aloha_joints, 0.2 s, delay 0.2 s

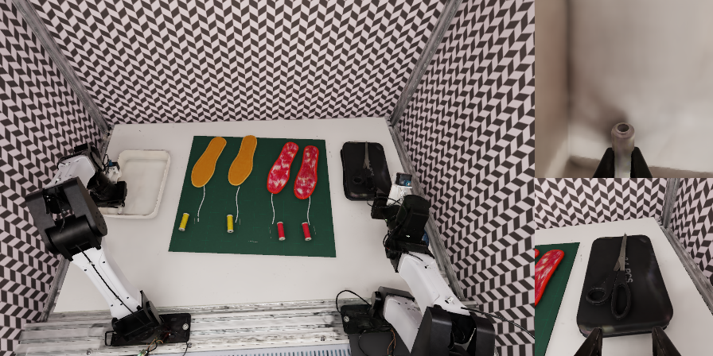R joints -14 56 17 17 -7 -1, 320 -361 130, 91 -10 -39, -12 -99 -3, 38. L joints 23 120 89 -57 1 17, 370 464 23, 3 0 -100, 11 -99 0, 15. Camera -94 8 877, 54 -3 -84, -5 -100 1
[0.409, 2.101, 1.561, -0.990, 0.020, 0.303, 0.16, -0.241, 0.977, 0.294, 0.297, -0.130, -0.016, 0.41]

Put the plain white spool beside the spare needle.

[0.376, 2.005, 1.701, -1.209, 0.011, 0.232, 0.00, -0.241, 0.977, 0.294, 0.297, -0.130, -0.016, 0.40]
